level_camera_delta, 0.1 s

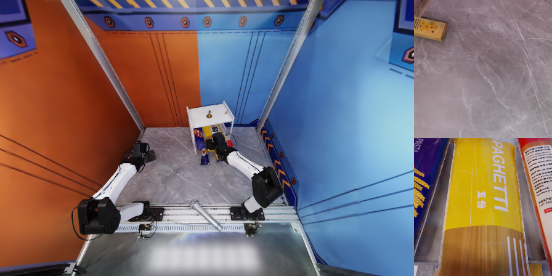R 40 672 549, -21 50 84, 97 1 24, 87. L -426 726 443, -31 75 58, 90 4 43, 87. Camera 890, 0 76 65, 100 1 0

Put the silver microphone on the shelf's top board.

R509491467494501497499 L466508539507451502500
